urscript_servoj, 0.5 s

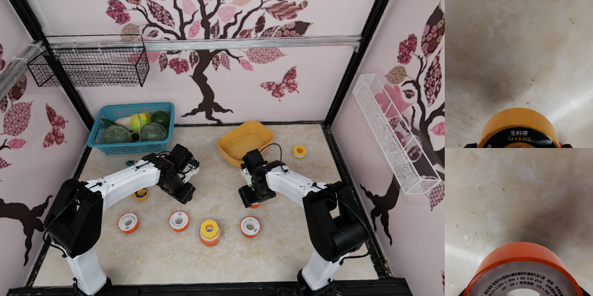R joints 23 96 60 -41 0 2, 309 -171 60, 21 9 -97, 36 -93 -1, 69. L joints -33 106 76 -47 1 1, 323 87 79, 19 -12 -97, -57 -82 -1, 55. Camera -131 -61 875, 64 0 -76, -2 -100 -2
servoj([0.4011, 1.6829, 1.0474, -0.7074, -0.0034, 0.0423]) # right
rq_move(57) # right
servoj([-0.5747, 1.8483, 1.3341, -0.8259, 0.0130, 0.0214]) # left
rq_move(95) # left

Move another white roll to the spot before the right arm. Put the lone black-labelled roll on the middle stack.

servoj([0.2574, 1.4584, 0.8594, -0.7327, 0.0045, 0.0476]) # right
rq_move(88) # right
servoj([-0.7673, 1.6979, 1.3092, -0.9327, 0.0249, 0.0463]) # left
rq_move(125) # left
